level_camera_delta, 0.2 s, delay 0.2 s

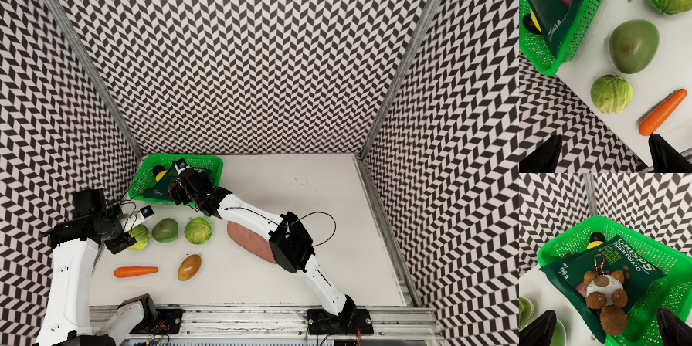R -278 683 516, -56 47 68, 79 4 62, 92. L -440 683 339, -15 88 46, 49 47 -73, 83. Camera 890, -1 77 64, 100 1 0

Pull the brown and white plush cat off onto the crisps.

R546480520501510503501 L500500500500500500501
